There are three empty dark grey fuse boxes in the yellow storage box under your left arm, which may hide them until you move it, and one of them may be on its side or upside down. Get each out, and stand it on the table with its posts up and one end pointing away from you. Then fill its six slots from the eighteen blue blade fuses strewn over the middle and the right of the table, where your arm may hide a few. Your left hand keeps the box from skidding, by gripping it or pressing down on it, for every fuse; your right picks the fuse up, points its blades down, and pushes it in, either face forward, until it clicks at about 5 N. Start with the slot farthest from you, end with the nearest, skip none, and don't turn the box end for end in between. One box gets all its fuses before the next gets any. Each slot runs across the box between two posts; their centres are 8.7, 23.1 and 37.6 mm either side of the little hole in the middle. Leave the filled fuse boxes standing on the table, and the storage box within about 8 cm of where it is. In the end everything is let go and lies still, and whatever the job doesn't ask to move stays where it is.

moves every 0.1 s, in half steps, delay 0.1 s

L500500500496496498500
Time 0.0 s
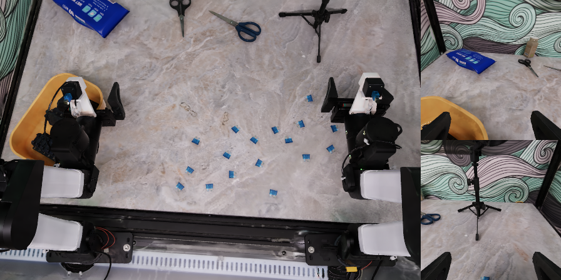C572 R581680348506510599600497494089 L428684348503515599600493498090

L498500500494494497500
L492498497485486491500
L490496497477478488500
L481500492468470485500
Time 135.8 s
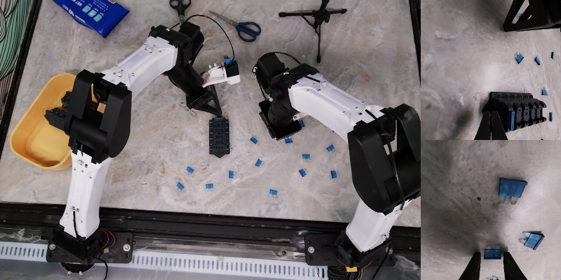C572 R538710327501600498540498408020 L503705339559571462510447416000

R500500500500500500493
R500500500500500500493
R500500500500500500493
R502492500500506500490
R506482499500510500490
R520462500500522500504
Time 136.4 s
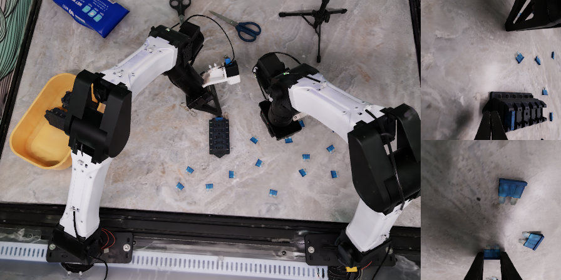C572 R538710327501600498540498408017 L503705339559571462510447416000

R534444499500536500500
R556432498500546500490
R564426502504550502490
R574440501506550501504
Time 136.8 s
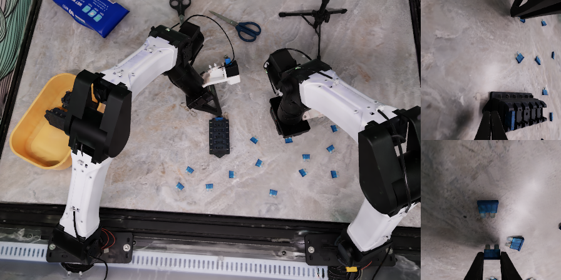C572 R545706326502600496525495403017 L503705339559571462510447416000

R580460496504550502500
R577488490502546500490
R575510487500542500490
R556526492502530502504
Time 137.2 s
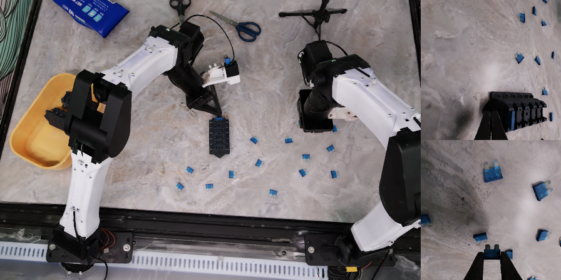C572 R559703327501600496500496400017 L503705339559571462510447416000

R540532502506522501500
R517516512508512503490
R504510516510506503490
R498510516508504501504
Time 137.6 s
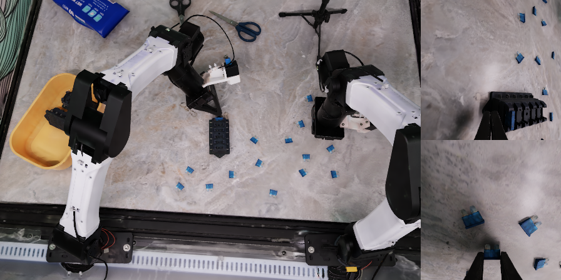C572 R566708325501600495490495401017 L503705339559571462510447416000

R495510509506504501500
R497506506504504502490
R496502504
R496500504500504500504
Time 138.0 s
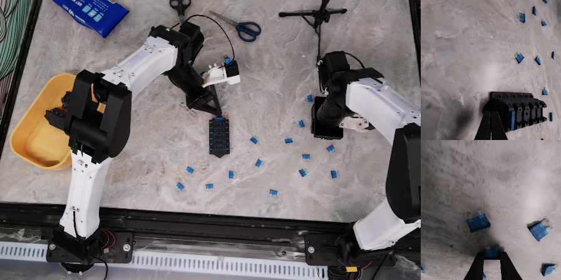C572 R566710326501600497490497401017 L503705339559571462510447416000

R496500504
R496500504500504500490
R496500504500502500531
R496500504500502500532
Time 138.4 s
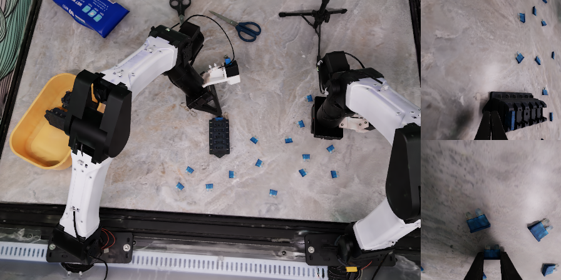C572 R566710326501600497489497401021 L503705339559571462510447416000

R496498504502500502522
R497498508
R499498506
hold
